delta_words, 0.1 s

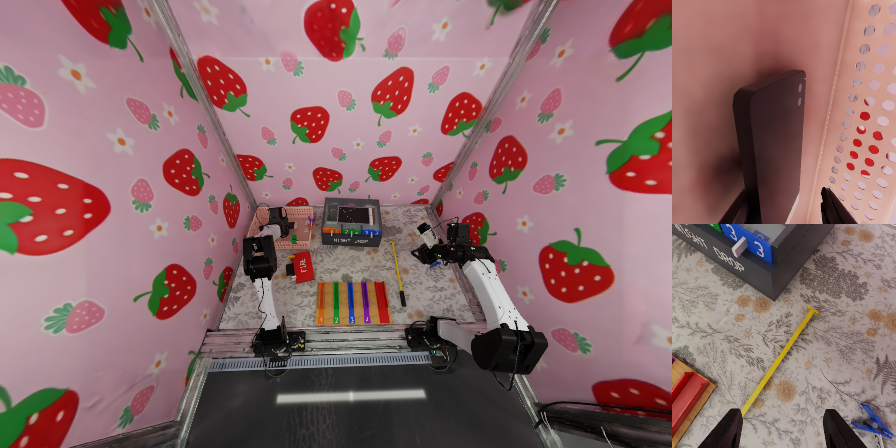R 351 687 420, -34 77 54, 85 0 53, 55. L -298 849 682, -9 73 67, -9 -68 73, 45. Camera 893, 0 77 63, 100 0 0

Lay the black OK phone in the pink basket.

R right 0 tipaway 0 open 1 L right 1 up 24 near 12 tipaway 0 close 1
